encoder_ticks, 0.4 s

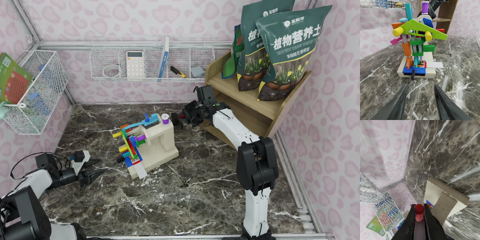R joints 19 114 98 -30 -24 81, 488 -65 180, 47 59 -66, -59 -35 -73, 16. L joints 29 80 37 -35 71 78, 272 270 130, 51 -80 -30, -84 -54 -1, 49. Camera -122 -55 879, 64 0 -77, -1 -100 -1
2260,3344,3169,1702,1775,2966,16,2376,2954,2473,1652,2861,2930,49

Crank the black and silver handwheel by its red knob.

2267,3355,3236,1693,1787,2982,9,2376,2954,2473,1652,2861,2930,50
